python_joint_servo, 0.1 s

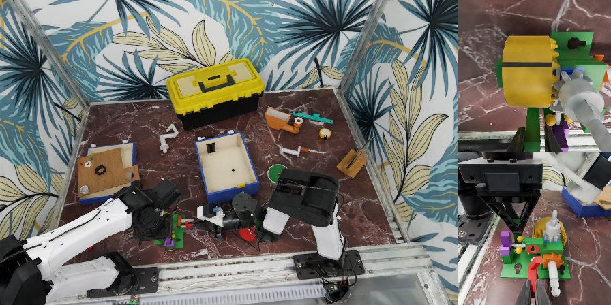R joints 60 113 25 73 -27 -8, 136 87 67, 3 97 -23, 100 -3 0, 7. L joints -45 65 39 -63 -1 -44, 115 195 67, 0 0 -100, -3 -100 0, 21. Camera -139 -7 882, 55 -3 -84, -8 -100 -1
right.servo_j([1.049, 1.973, 0.433, 1.279, -0.468, -0.135])
right.gripper.move(0.007)
left.servo_j([-0.779, 1.141, 0.677, -1.091, -0.021, -0.765])
left.gripper.move(0.021)

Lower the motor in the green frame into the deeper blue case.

right.gripper.move(0.000)
left.servo_j([-0.779, 1.144, 0.658, -1.078, -0.022, -0.756])
left.gripper.move(0.020)
